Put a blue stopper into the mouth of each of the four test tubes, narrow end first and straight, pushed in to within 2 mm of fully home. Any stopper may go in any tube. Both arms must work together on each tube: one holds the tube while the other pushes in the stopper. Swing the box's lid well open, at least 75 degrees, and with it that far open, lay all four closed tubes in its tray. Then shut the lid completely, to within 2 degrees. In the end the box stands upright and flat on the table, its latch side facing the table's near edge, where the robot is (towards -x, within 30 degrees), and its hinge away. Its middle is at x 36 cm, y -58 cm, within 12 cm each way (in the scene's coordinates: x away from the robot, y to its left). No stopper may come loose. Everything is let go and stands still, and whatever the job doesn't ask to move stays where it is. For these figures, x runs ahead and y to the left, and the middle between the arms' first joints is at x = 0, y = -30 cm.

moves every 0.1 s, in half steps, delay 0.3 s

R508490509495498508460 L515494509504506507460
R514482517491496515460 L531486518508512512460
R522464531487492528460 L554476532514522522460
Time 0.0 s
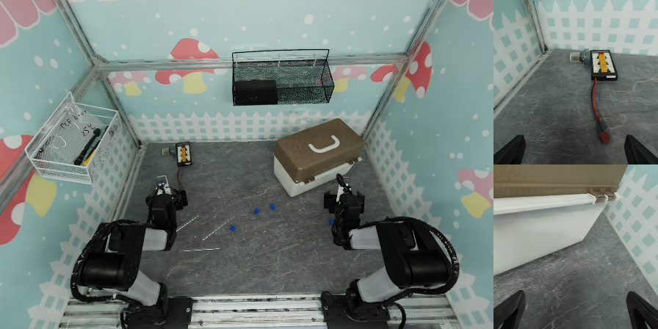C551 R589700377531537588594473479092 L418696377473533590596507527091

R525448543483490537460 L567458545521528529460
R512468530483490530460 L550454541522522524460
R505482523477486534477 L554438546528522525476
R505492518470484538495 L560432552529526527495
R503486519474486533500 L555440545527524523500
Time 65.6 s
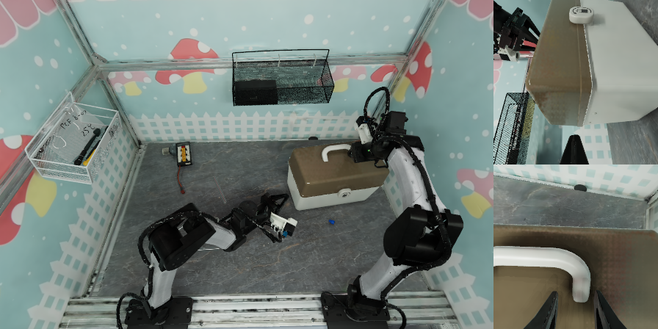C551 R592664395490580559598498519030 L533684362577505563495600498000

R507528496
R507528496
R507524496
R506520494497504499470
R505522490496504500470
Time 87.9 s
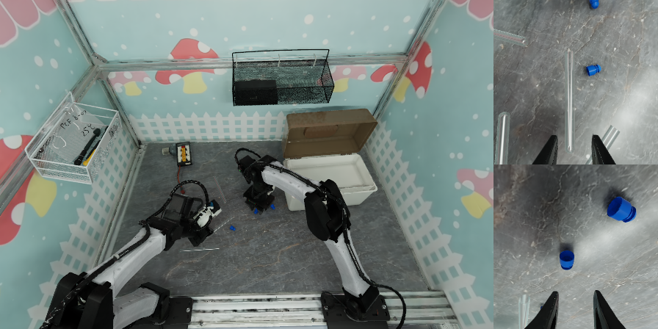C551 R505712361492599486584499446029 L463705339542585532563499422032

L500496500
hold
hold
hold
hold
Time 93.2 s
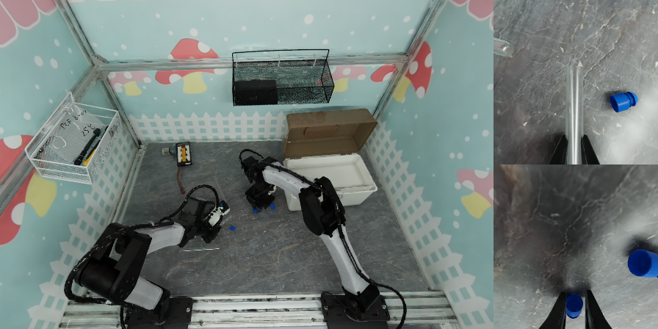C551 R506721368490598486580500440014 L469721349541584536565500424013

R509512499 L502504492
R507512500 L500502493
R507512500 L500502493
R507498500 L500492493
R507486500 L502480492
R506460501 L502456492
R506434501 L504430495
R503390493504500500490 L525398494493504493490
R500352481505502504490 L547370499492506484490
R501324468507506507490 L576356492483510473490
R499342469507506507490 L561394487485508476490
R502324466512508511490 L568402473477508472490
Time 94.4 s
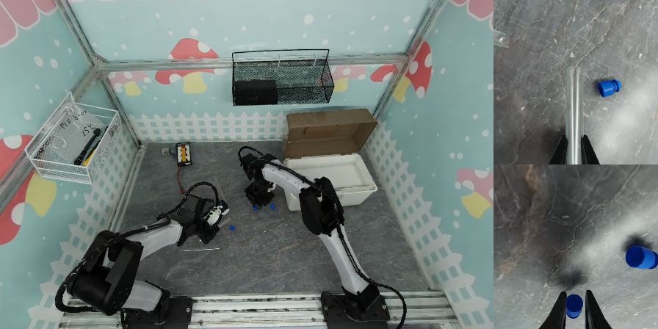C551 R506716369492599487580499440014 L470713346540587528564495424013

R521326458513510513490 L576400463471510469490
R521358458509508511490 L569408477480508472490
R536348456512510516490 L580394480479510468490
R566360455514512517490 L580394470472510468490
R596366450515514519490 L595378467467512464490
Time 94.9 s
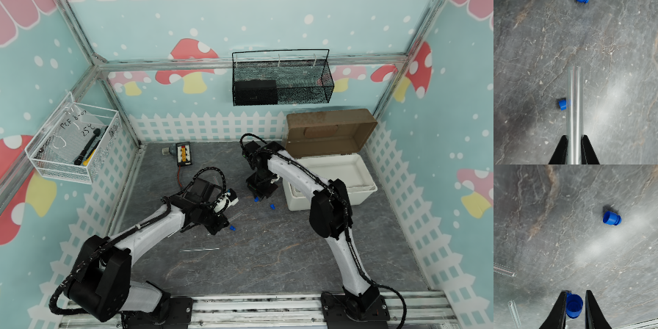C551 R507695368486599494577507436014 L483697343551585513559477422013

R575386466515512519490 L573398477477508467490
R561396477518510521490 L556420480483506473490
R551414476518506521490 L545438485486504478490
R561424466516506521490 L553434494490506478490
R544424472516504521490 L546436501498504478490
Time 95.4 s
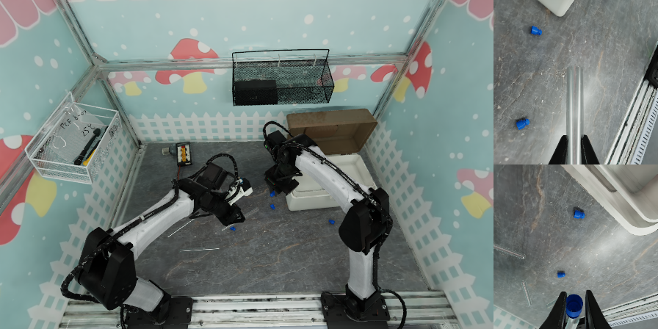C551 R522678363479598503569517429014 L495684338562579495551456427013

R524438475526508529490 L533442503503504482490
R504462469532512534490 L521450503504502483490
R485486465532514534490 L519452504506502484490
R465478479534516535490 L520454506509502485490
R450470499536514534490 L519454507509502485490
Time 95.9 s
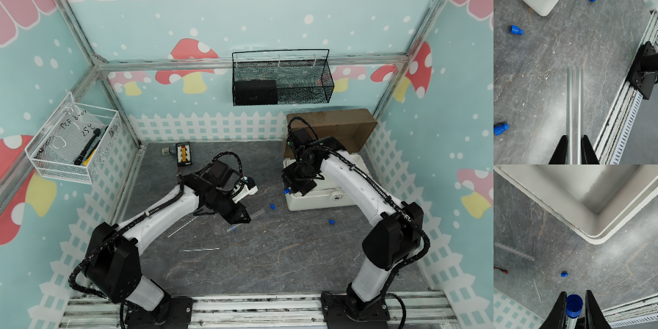C551 R532676359473596511562526426014 L499682337564577490550450429013

R453466504528510529490 L517458508510504486490
R461456502524506523490 L513464506510502489490
R466448498519504519490 L508476505507502493490
R466446488517502515490 L503486501504500495490
R472450482513500513490 L500492500
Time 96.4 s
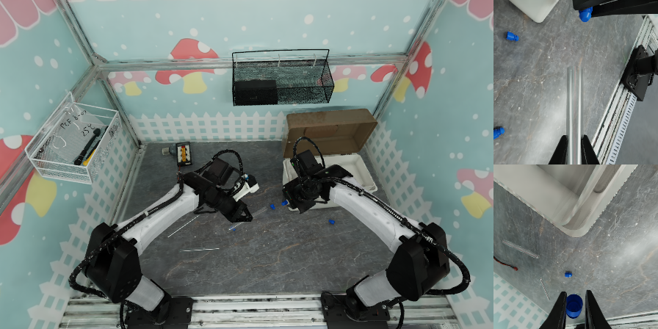C551 R528682356464590523552540424014 L501678338567573491547448428013

R476454482512500511490
R480454480511500510490
R480454480511500510490 L498504501
R484454482511500510490 L498504501
R490454485511500510490 L498504501
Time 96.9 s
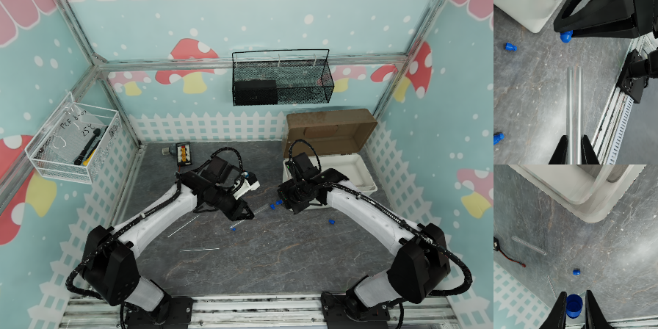C551 R524681355462589525550543425014 L501676338569572492545449427013

R494454487510500508490 L498504501
R494452487510500508490 L498504501
R494452487510498508490 L500504500
R494452487511498510490 L499504498
R495456489508498509490 L499504498
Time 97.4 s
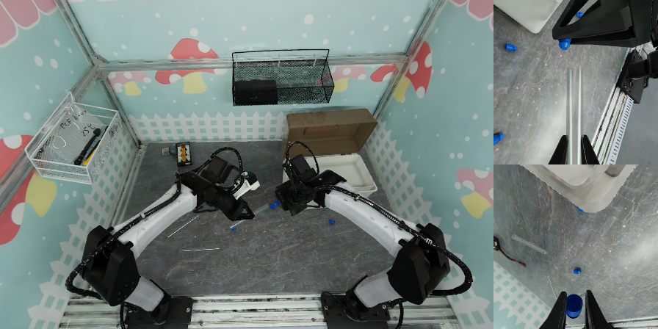C551 R523682354462589526550543425014 L501676338569572492545449427013

R497470492506498506490 L498504501
R498488497 L500504500
R497496499 L499504498
R497496499
R498496501 L498504501
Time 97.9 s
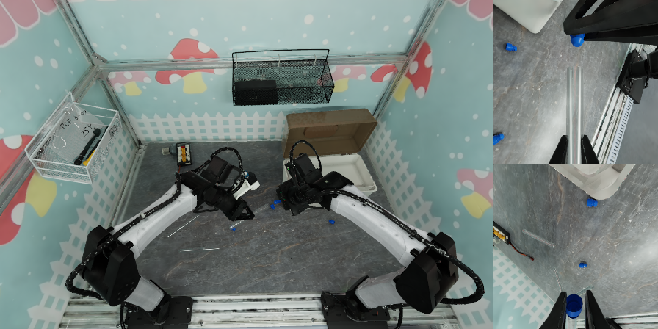C551 R522676353459586530549549427014 L501676338569572492545449427013

L498504501
hold
hold
R491498501
R486496500
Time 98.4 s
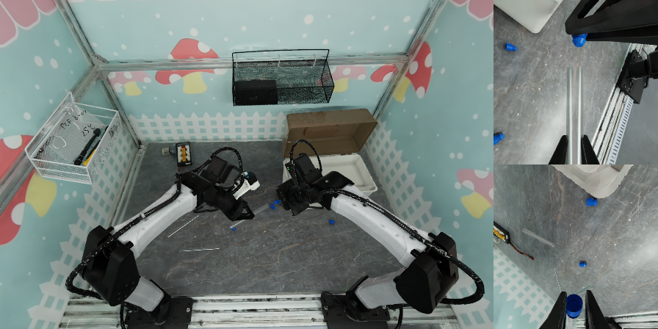C551 R522675352459586530549549427014 L501676338569572492545449427013

R486498500
R486504497
R490510495
R488510496
R488508496
R494510502
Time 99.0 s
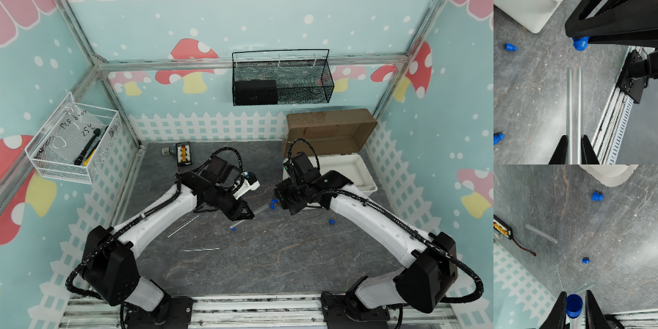C551 R519674351457585530549550429014 L501676338569572492545449427013

R499510503498506497490
R503508505500506496490
R503508505
R503508505
R503510505
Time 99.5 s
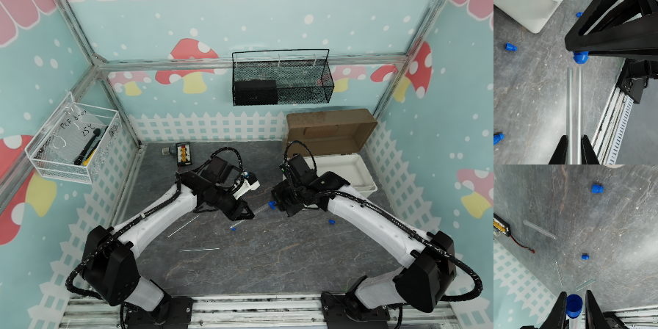C551 R518674350457585529549549428014 L501676338569572492545449427013

R503508505
R502506503
hold
hold
hold
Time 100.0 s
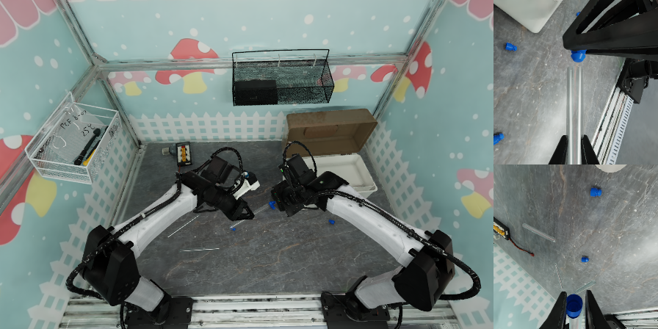C551 R518675351459586530549548427014 L501676338569572492545448427013

hold
R497502499
R497504499
R497504499
hold
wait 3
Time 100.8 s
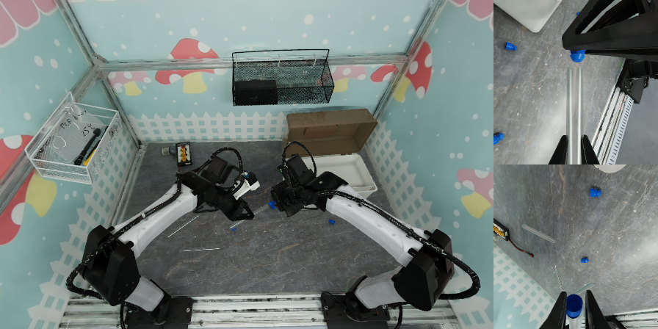C551 R518675351459586530549548427014 L501676338569572492545448427013

hold
hold
R502504499
R502504499
R501504497
R501504497
R501504497
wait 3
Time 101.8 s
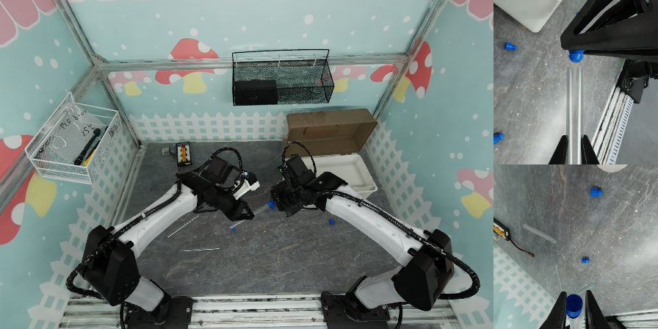C551 R518675351459586530549548427014 L501676338569572492545448427013

hold
R497496499
R494494499
R491494497
R488494496
R484492494
R483490492
R484488494
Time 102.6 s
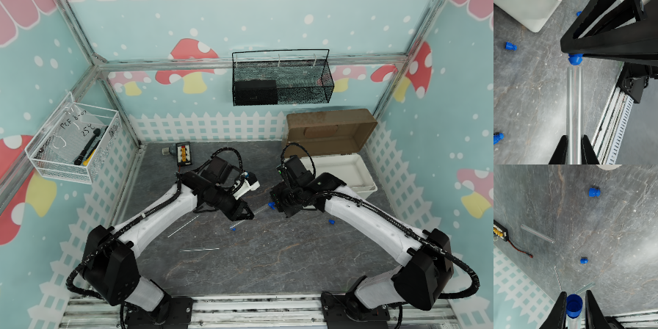C551 R517676350460587530549548427014 L501676338569572492545448427013

R485488495
R485488495
R486488497
R487486499500498507490
R487486499500496507490
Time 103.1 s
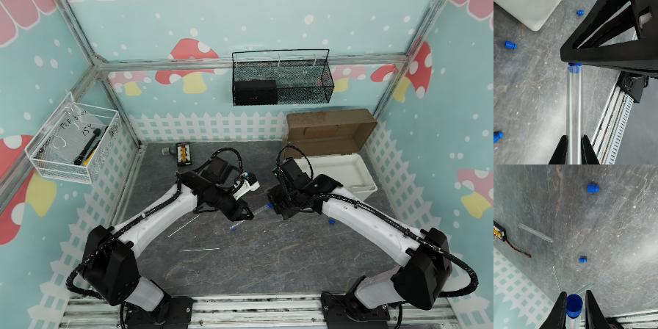C551 R516676349462587530549547427014 L501676338568572491546448428013

R486486497500496507490
R487486499500496507490
R487486499500496507490
R487486499499496506490
R487486499499498506490
R488486500502498506490
R490488499502498506490
R490488499502498506490
R490488499502498506490
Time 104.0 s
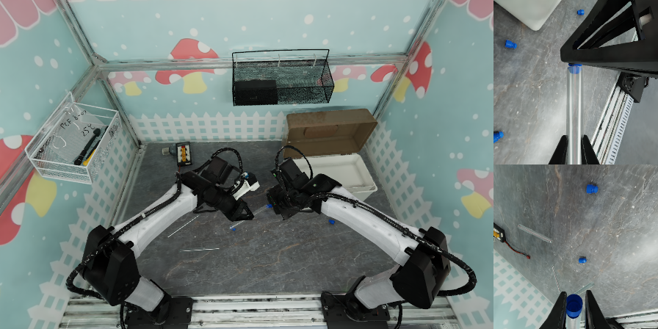C551 R516676349462588530549546426014 L501676338568572492546448428013

R490488499502498506490
R490488499502498506490
R490488499502498506490
R490488499502498506490
R490490499502498506490
R490490499502498506490
R492492498502498506490
R493490500
R493492500
R496492500
R497492502
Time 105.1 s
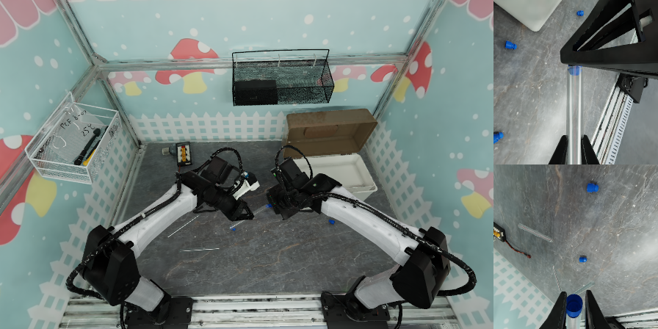C551 R515676349461587529549547426014 L501676338569572492545448428013

R497494502
R497494502
R497494502
R497496502
R497496502
R497498502
L500504500
L500504500
R482494490499494506490 L510494512508500497490
R468492480497488509490 L521482525515502490490
R454488470494482513490 L531472537522502486490
R441484460493478519490 L540462548530502481490
R441484460493478519490 L540462548530502481490
R441484460493478519490 L542462547529502482490
R456488472494484513490 L533474536522502486490
R467492478497488509490 L525482527515502490490
R468492480497490509490 L523484525513502491490
R477494486497492507490 L516490518508500495490
R485496491498496504490 L510494512505500497490
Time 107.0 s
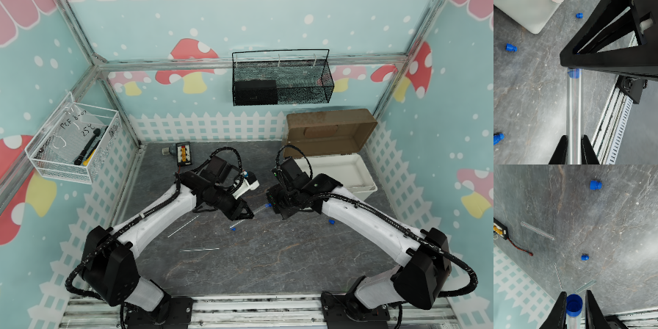C551 R515675349460586530548548427014 L501676338570571492545448427013

R491498494498498501490 L507498507502500499490
R496498498 L504502502499500503490
R496498498500500500490 L504502502
R500500500 L501504497498500504490
R505500504501502497490 L497508495494500506490
R500500500 L501504497498500504490
R496498498500500500490 L504502502499500503490
R496500498 L504502502
R496500498 L504502502
R496500498 L504502502
R496500498 L504502502
R496500498 L504502502
R496500498 L504502502
R496500498 L504502502
R496500498 L504502502
R496500498 L504502502
R496500498 L504502502
R496500498 L504502502
R496500498 L504502502
R496500498 L504502502
R496500498 L504502502499500503526
R496500498 L504502502499500503526
L504502502499500503521
R541532509494510480490 L499496498
R555550512492514472490 L498492497
R553550509492514472490 L497494495
R545548504493510474490 L496496493
R537542498492508477490 L496496493
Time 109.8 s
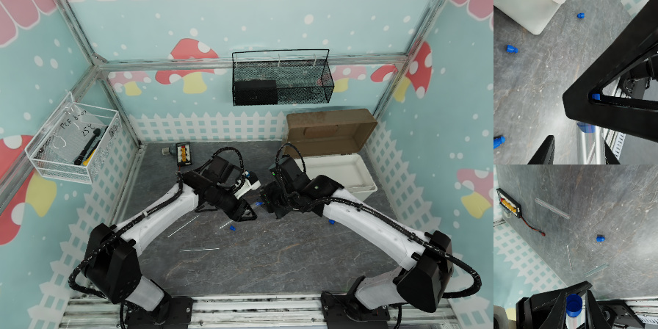C551 R508669348448580530546556431014 L502676339569572493545449427038

R528534496494504483490 L497496495
R521524496497502488490 L486484497
R512514497497500492490 L476472499
R505508497 L461456502
L449444502
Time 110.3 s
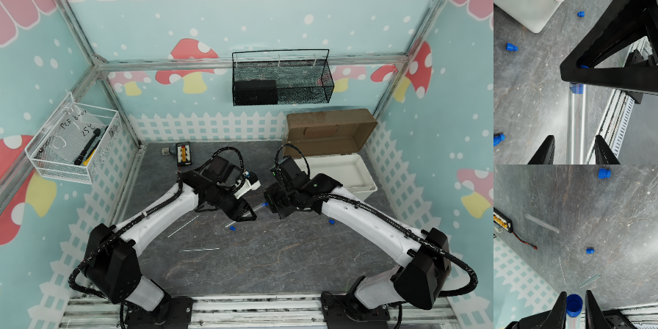C551 R513674348457585530548549427014 L502676338568573491546448428038

R519494514500502500490 L439466490508508497495
R541490526502506499490 L437494476513518499495
R563486538501510497490 L433524462516524502500
R568480539499510498490 L431544459517528504500
R564474533500508500490 L433546462517528504500
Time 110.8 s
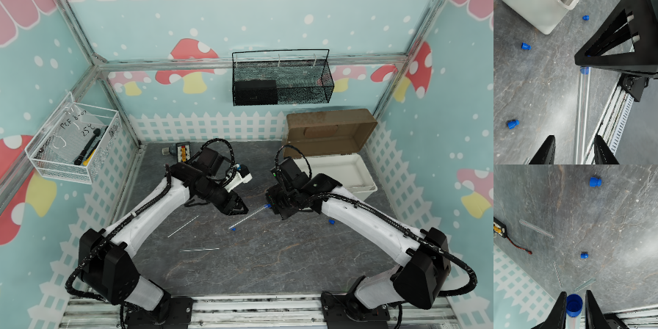C551 R518675351462587530547547425014 L491670340567574495547453425034

R559466536501506502490 L432544465521530503500
R555462538501506502490 L431542466524530504500
R559460543503506501490 L429546463524532504500
R558466546500506500490 L427548464524532504500
R558472546500504500490 L427550464525532505500
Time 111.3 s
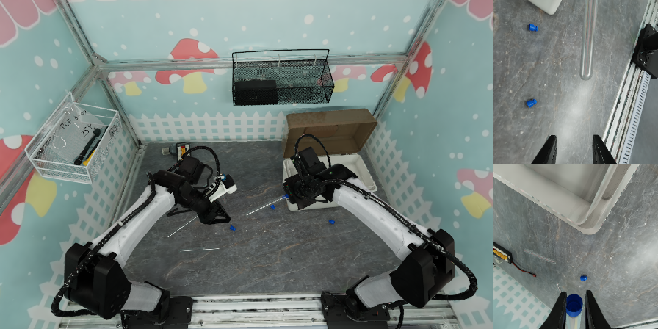C551 R533674359469589533541544420014 L479677336563577495540462416034

R556474547498504501490 L429550463523532506500
R556472547500504500490 L427550461524532508500
R555470548500504500490 L427550461524532508500
R553470549500504500490 L427552461524532508500
R555474548500506500490 L429552460523534506500
